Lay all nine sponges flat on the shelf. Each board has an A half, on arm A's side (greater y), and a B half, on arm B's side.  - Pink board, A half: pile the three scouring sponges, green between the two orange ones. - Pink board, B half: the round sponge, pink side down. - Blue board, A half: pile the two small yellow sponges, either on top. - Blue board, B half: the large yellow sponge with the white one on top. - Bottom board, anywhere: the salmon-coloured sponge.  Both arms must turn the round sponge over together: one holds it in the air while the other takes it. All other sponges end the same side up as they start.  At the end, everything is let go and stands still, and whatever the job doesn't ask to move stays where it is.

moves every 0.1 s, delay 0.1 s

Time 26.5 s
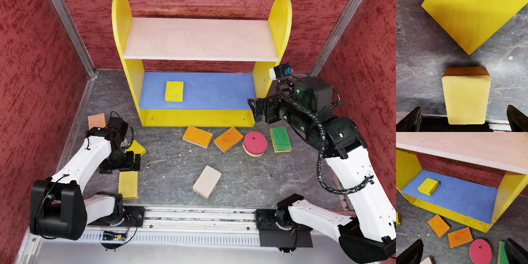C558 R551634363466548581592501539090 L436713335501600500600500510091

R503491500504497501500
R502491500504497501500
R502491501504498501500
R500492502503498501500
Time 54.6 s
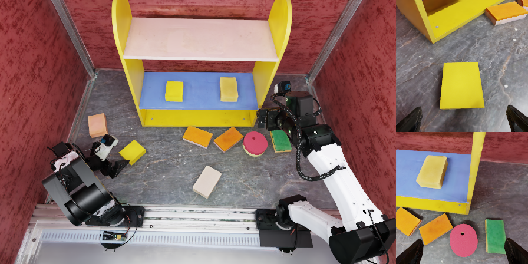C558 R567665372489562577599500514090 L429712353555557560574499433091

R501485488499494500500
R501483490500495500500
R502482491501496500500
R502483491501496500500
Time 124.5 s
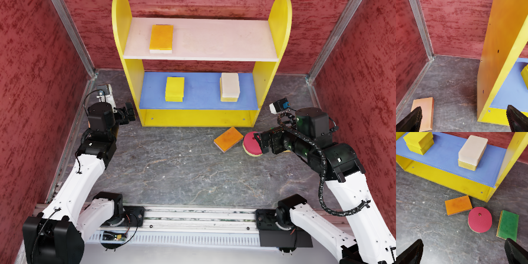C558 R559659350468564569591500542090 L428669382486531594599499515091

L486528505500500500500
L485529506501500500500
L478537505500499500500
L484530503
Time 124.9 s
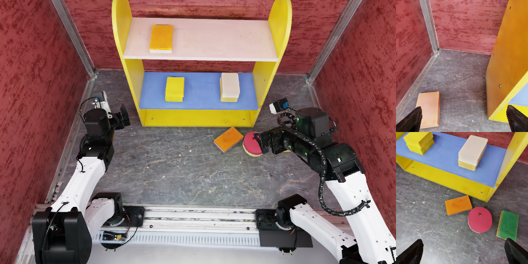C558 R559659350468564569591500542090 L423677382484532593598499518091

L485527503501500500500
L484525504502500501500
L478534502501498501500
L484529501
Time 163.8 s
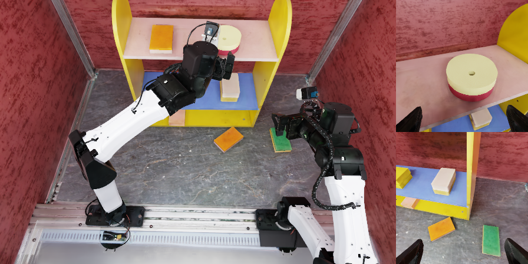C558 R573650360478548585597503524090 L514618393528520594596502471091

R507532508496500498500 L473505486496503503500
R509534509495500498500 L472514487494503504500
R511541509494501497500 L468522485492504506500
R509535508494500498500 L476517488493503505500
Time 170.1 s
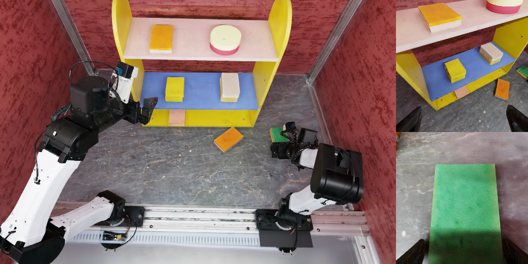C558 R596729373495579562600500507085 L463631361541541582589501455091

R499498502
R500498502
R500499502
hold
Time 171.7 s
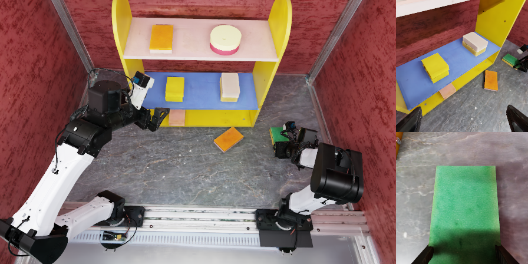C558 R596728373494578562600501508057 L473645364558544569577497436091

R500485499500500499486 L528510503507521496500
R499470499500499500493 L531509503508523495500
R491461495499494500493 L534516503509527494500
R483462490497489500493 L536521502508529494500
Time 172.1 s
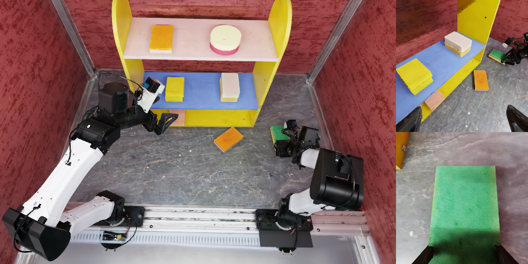C558 R596722374495577564600500508056 L480653365571541556564495423091

R471478479492481501490 L536520501510530493500
R462491472488476502490 L535516499511530492500
R458497471487473502490 L534517498512530491500
R457496472488472502490 L533517496512530490500
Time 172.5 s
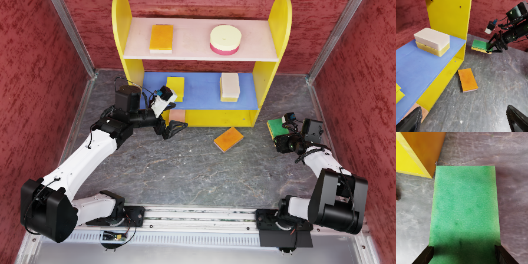C558 R589712372487577562597498524056 L490665367585538536542493409091

R458494477489472502490 L532519495512530489500
R458492480490472502490 L531520493512530489500
R458490486491471503490 L528517491511528489500
R457491490491471503490 L525514490511526490500
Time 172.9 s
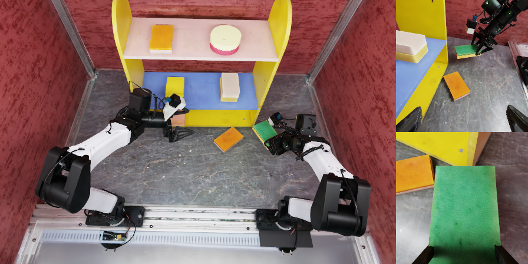C558 R577708368472581551587500549056 L498677368594530515518493402091

R457492494491471503490 L518504489510519492500
R456491496491471503490 L511496490508513494500
R456489497492472503490 L506489492507508495500
R456487498492472503490 L504490494505506496500
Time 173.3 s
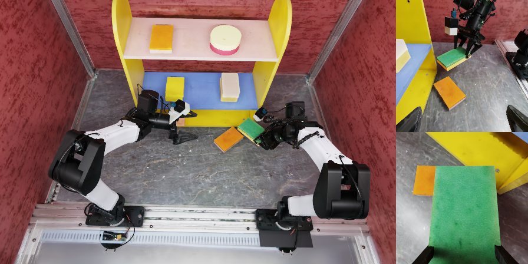C558 R565704371459583537570503572056 L503681367597524502503498400091

R457484493494472503490 L503493494503505497500
R458482488495472503490 L503495494502505498500
R472489484495480503490 L503496495502504499500
R474488479495480504490 L502497497
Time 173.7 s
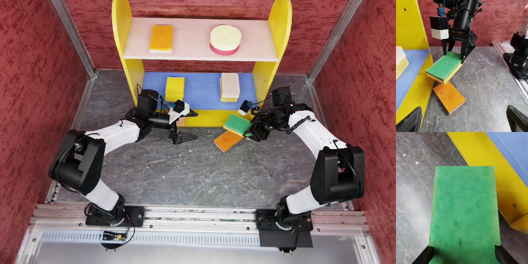C558 R551697374450583525548502588056 L503680366598522500499501400091

R474487476496479504490 L501498499
R478488479496483503490 L500498501
R477486479497482504490 L500498502
R480488480496483504490
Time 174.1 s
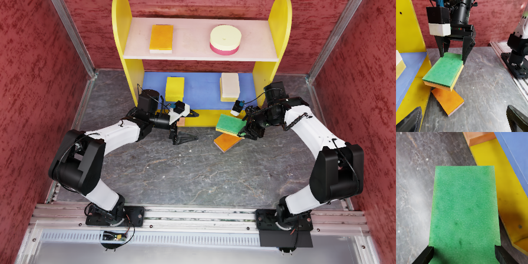C558 R544692371445582518531500595056 L504679365598521498497503400091

R481487481496483504490
R485491483495486504490
R487493482495488503490
R489495483494489503490
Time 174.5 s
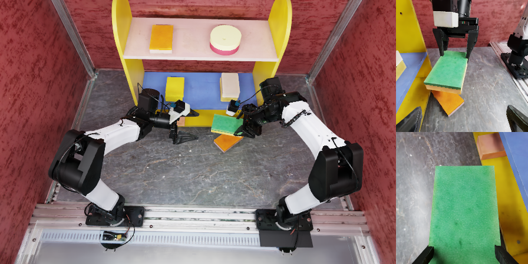C558 R540687369441580513518498598056 L504679366598522498497502400091

R489495485494490503490
R490495487494490504490
R491496487494491503490
R491496486494491503490
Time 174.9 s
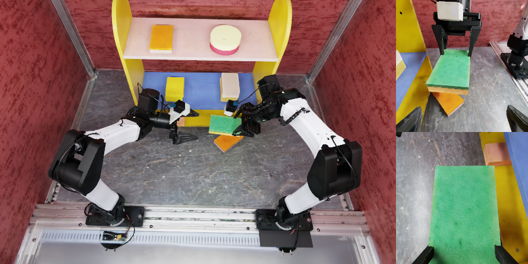C558 R537685368440579509511497599056 L504679366598522498497502400091

R491495486494491503490
R493497486494493503490
R495499487494495503490
R497502488493496502490
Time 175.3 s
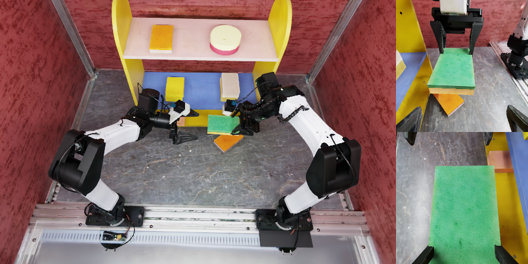C558 R535683368438578506504495600056 L504679366598522498497502400091

R497502488493497502490
R497502489493497502490
R497502489493498502490
R498502491494498502490
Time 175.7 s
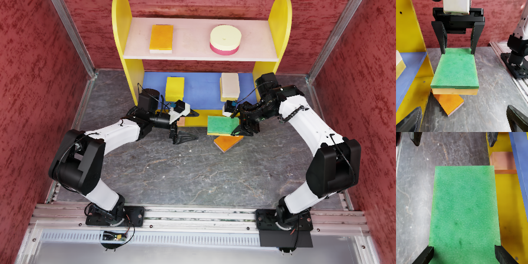C558 R535683367438578504503497600056 L504679366598522498497502400091

R499501494496499501490
R499500497
hold
hold
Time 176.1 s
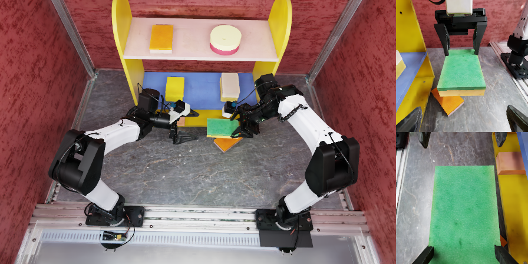C558 R534683365436577500501501600056 L504679366598522498497502400091

hold
hold
L512500501
L522500502499500500500
L521499502
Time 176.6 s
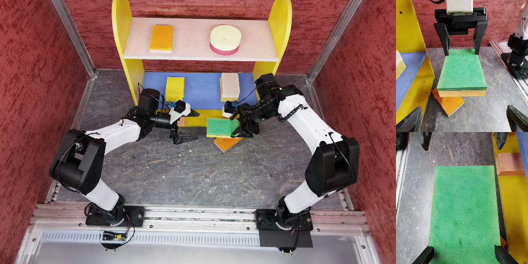C558 R534683365436577500501501600056 L505679366598522497497502400091

L520498504
L517496505
L518497505
L517497503
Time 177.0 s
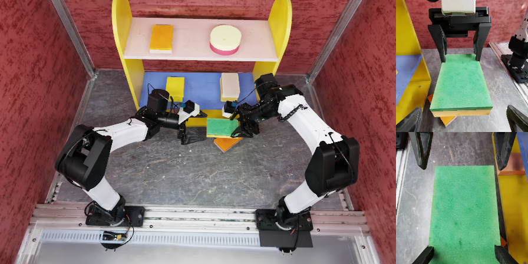C558 R534683365436577500501501600056 L512680365597522496496500400091

L514497503
L509497505
L508497505
L508497504
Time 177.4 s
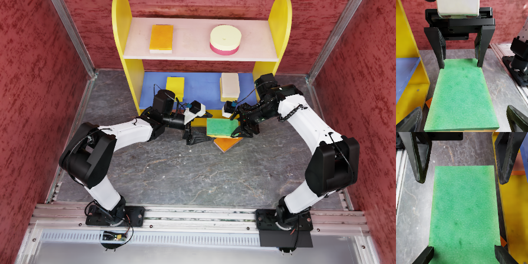C558 R534683365436577500501501600056 L516680365597523496496500400091

L510497502
L510496502
L507497502
L504497503
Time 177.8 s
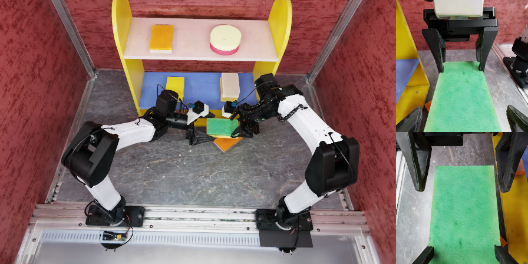C558 R534683365436577500501501600056 L519680365597523496496500400091

L502497503
L501497502
L501497502
L501497502
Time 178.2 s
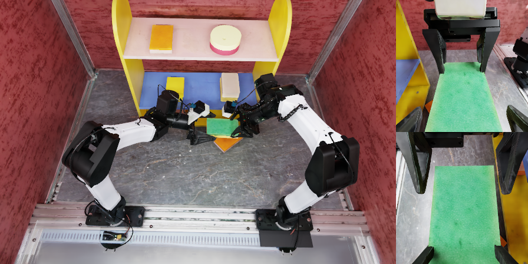C558 R534683365436577500501501600056 L519680366597523497497500400091

L501497502
L501498501
hold
hold
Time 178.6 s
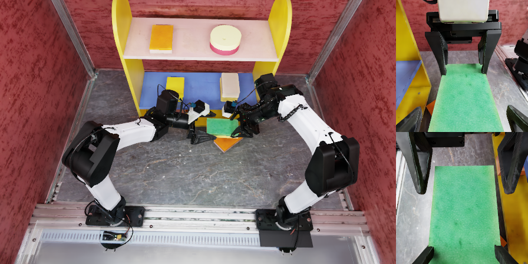C558 R534683365436577500501501600056 L520679366598522498497501400091

L500500500500500501493
L500500500500500501493
L500500500500500501486
L500502499499500501486
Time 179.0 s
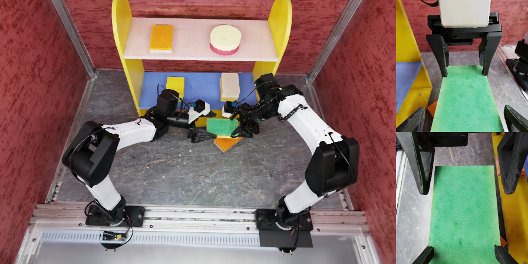C558 R534683365436577500501501600056 L520678367598522498498502400082

L499503498499500501486
L499502498499500501486
L499502499499500501486
L499501499500500500486
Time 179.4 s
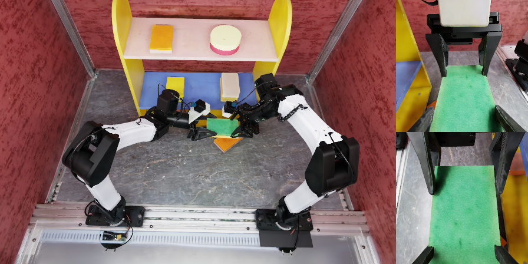C558 R534683365437577500501501600056 L520679366597522498497501400061

L499501500500500500486
L499500500500500500486
L499500500500500500493
R500499499500500500536 L500500500500500500493
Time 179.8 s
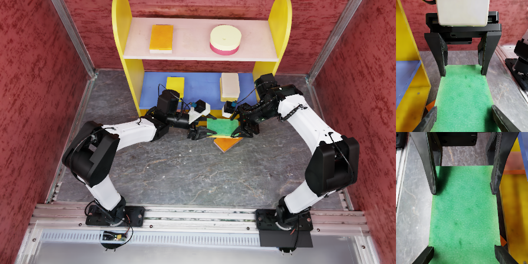C558 R534683365437577500501501600056 L520679366597522497497500400056

R500499499500500500536 L500500499500500500493
R500499500500500500522
hold
R510487500
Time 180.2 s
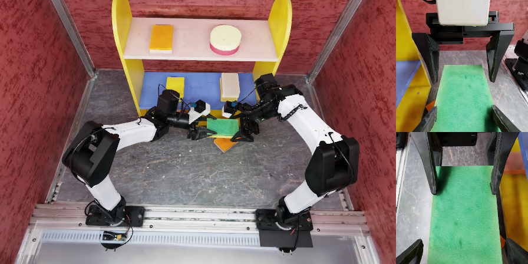C558 R534683365437577500501501600090 L520679366597523498497500400056

R519476500
R519477500
R522475496500502501500
R522473489499503502500
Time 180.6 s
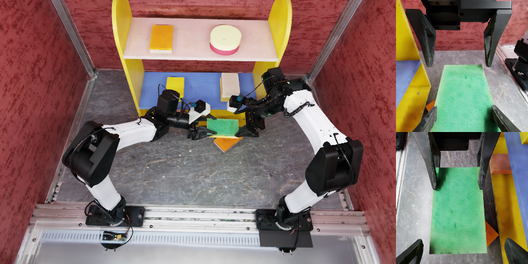C558 R539677367437578503503499600090 L520679366597523498497500400056

R523466488500505503500
R520457486503511505500
R516453482505516507500 L499499500
R511455480505521508500 L499490502500495500490
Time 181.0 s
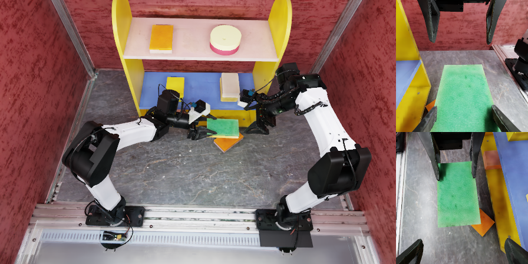C558 R546668365437577509511498599090 L520679366597523498497500400056

R508459483505524509500 L498480503499490501490
R506467486503526510500 L496466505499483502490
R507473492502527510500 L494456505498478502490
R509475496503528509500 L493454507497474502490
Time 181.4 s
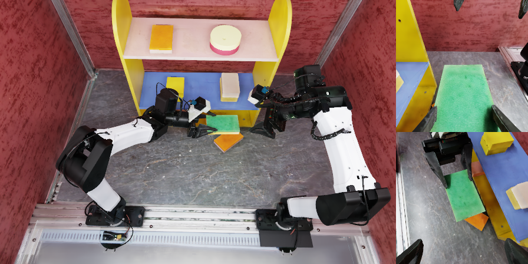C558 R548654358435571528533492594090 L519673366597524507507502400056

R509475499504529509500 L491455510495472502490
R510475499505529509500 L489456512495470502490
R511474500506529510500 L486456511495469501490
R514474502507530511500 L483457509496469501490
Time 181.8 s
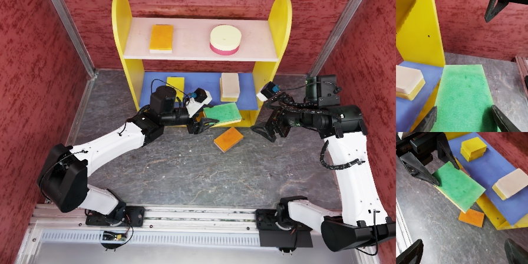C558 R550647354439566544553493584090 L518661366593525527527501404056

R515473504508530511500 L480457507496468500490
R517473505508530512500 L476457506497468500490
R519471506509530512500 L473458505498467499490
R521472506510530513500 L469459504499467499490
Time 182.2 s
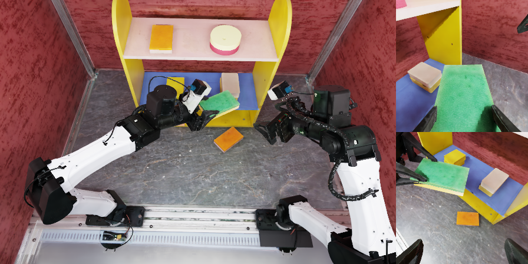C558 R553640350448557563575495566090 L514646365581527552554501416056

R522471506511530513500 L466459503499467499490
R518477509509523511500 L462460502500467498490
R515482512508517508500 L459460502501467498490
R510487515506512505500 L456461504502467498490
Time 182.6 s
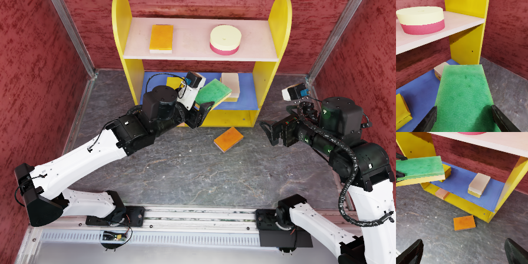C558 R556634346457549576587500550090 L507635363564527572574501433056

R507489514506508503500 L453461506502466498490
R504489512507506503500 L463472506502474498490
R503489512507504503500 L462475508502475498490
R502489510506503502500 L461478510501475499490
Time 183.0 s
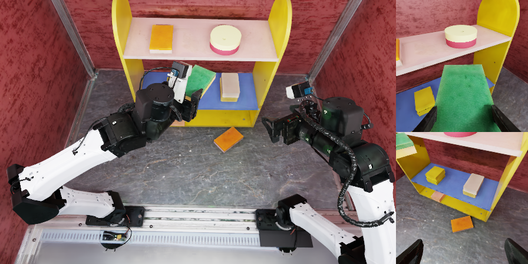C558 R558634348461548579590501544090 L497624363544523587589502455056

R501489507506502502500 L467479509501479499490
R499491504505501501500 L467477511502479498490
R499494502503500501500 L469483513501480500490
R500498500 L470485514501480500490
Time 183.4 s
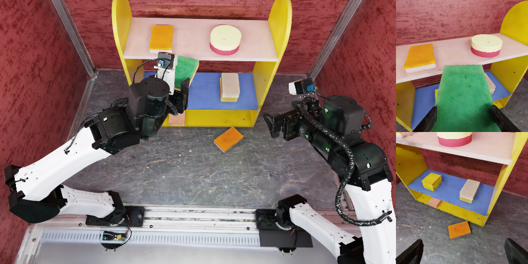C558 R559631350463543582591500541090 L488617364527521594596501472056

L477489511501485500490
R499501498 L479493512501487500490
R499501498 L481494512500488500490
R500501498 L483493513500488499490
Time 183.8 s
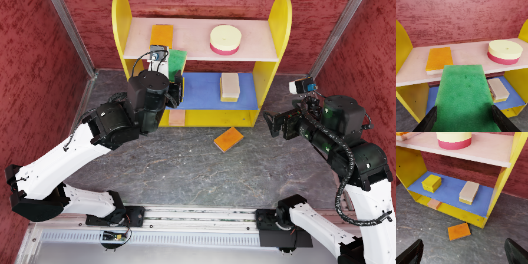C558 R559631351463542583591500541090 L482614367515520597599502485056

R499501498 L485493512500490499490
R499501498 L487495510500491499490
R499502499 L488496509500492499490
L489496508500492499490
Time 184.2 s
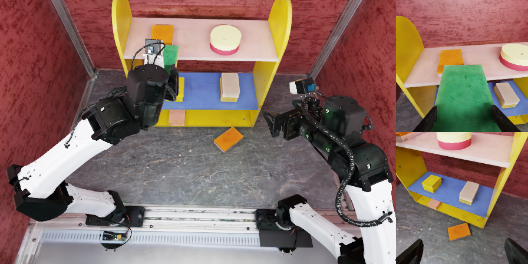C558 R559630350463542583591500541090 L478612370507520598600502492056

L489496509501492499490
L490495508501492499490
L492496507501494499490
L495496505500495499490
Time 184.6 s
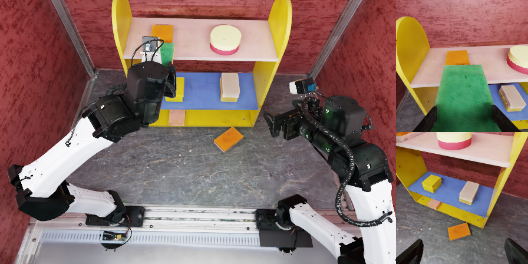C558 R559631350463542583591500541090 L476612372503520598600503497056

L496496504500496499490
L497496504500497499490
L497498503500497499490
L497498503500497499490
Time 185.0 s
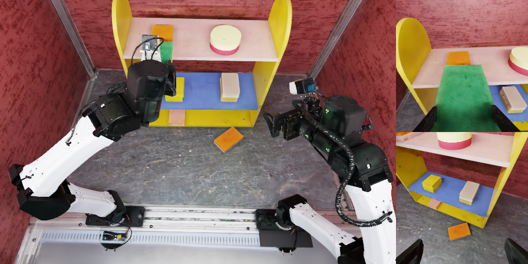C558 R559631350463542583591500541090 L475612372502520598600502498056

L497498503
L498499502
L498499501
hold
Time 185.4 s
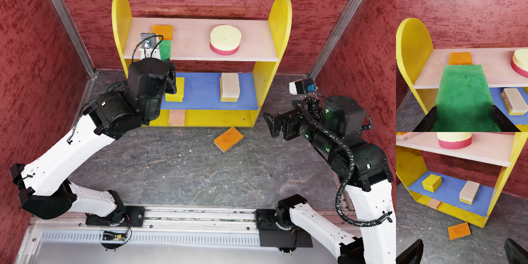C558 R559631350462542582591500541090 L475611373500520598600502500056

hold
hold
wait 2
L500500515
L499500530
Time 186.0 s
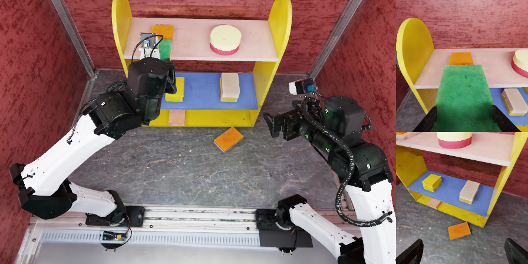C558 R559631350463543582591500541090 L474611373499520598600501501056

L501500542
L507498545501504500490
L510495542502506499490
L511492542503506498490
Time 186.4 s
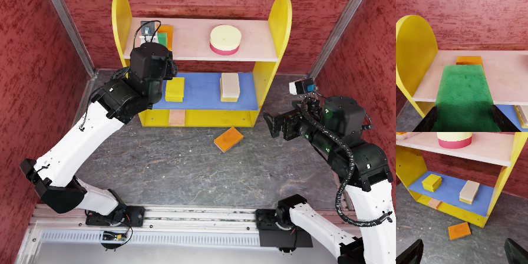C558 R559631350463543582591500541090 L471613387493522597600503507056

L510490541504506498490
L509490535504506498490
L509491531504506499490
L509490526504506499490
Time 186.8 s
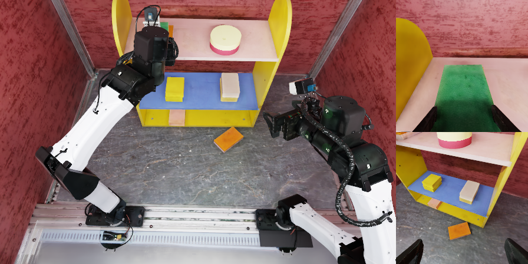C558 R559631350463543582591500541090 L472614400493523597600503506056

L509488519504506499490
L508491514504505499490
L507494510503505499490
L507498507503504499490
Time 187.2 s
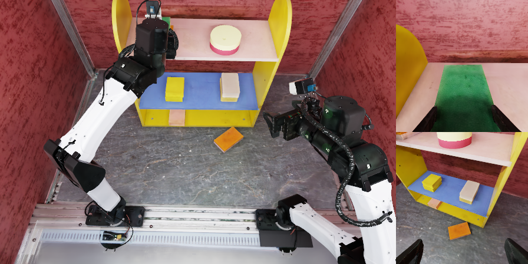C558 R559631350463543582591500541090 L472614406495523597600502505056

L507501505503504499490
L507500503504503499490
L507505502503503499490
L505505501503503500490
